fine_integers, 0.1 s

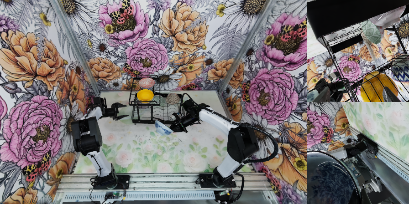R 230 -32 200, -33 86 -39, -29 -49 -82, 5. L 406 254 161, 37 -86 -37, 88 20 42, 64. Camera -129 70 892, 64 -1 -77, -1 -100 0
23047,-3180,20047,-20110,993,5326,460,40583,25361,16075,14436,13484,-4574,6355

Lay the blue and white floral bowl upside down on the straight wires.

23047,-3180,20047,-20109,973,5313,0,35980,22583,17915,15749,9875,-1843,7018
